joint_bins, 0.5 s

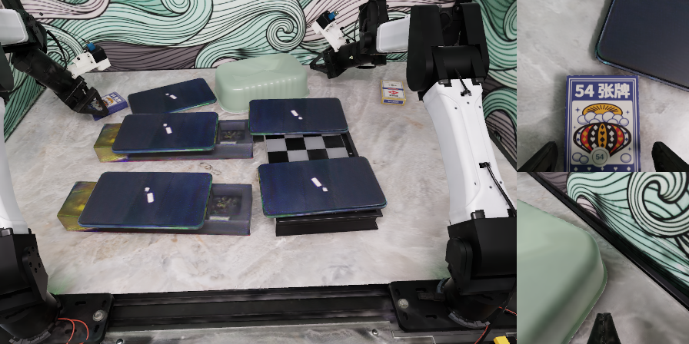R joints 1 153 123 -12 -42 -29, 645 -178 51, 55 68 -48, 77 -64 -2, 0. L joints 17 143 121 -55 28 63, 531 376 27, 32 -39 -86, -76 -65 1, 80. Camera -218 -13 508, 71 -1 -70, -3 -100 -2

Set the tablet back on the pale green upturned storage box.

128 128 128 128 128 128 0 127 119 157 97 133 85 223
